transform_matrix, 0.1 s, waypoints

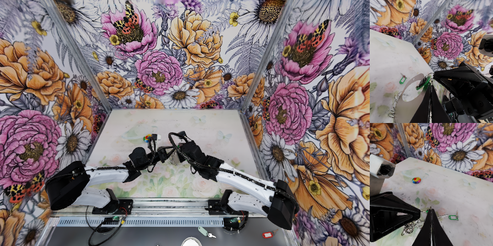R 250 -56 226, 78 45 -44, 50 -86 1, 2. L 240 -19 208, 49 -87 -3, -60 -36 71, 2. Camera -149 -83 875, 65 1 -76, 0 -100 0
right matrix: 0.376 0.504 0.778 0.250 0.225 -0.864 0.451 -0.056 0.899 0.006 -0.438 0.226; gripper: 0.002
left matrix: 0.628 -0.604 0.492 0.240 0.333 -0.363 -0.870 -0.019 0.704 0.710 -0.027 0.208; gripper: 0.002

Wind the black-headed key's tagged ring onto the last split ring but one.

right matrix: 0.373 0.500 0.781 0.251 0.232 -0.866 0.444 -0.057 0.898 0.015 -0.439 0.226; gripper: 0.000
left matrix: 0.628 -0.604 0.491 0.241 0.338 -0.356 -0.871 -0.019 0.701 0.713 -0.019 0.209; gripper: 0.000
